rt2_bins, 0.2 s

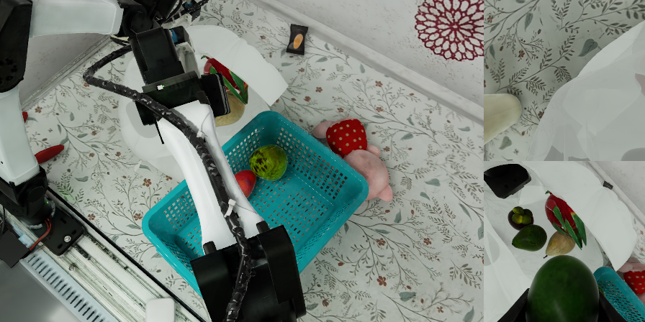R 326 129 193, 61 25 -75, 64 -72 27, 57. L 446 352 66, 46 19 -87, -12 -95 -27, 3. Camera 7 -204 795, 38 30 -88, 62 -79 0

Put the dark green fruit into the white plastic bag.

0 131 145 91 119 138 120 152 128 128 128 128 128 128 255
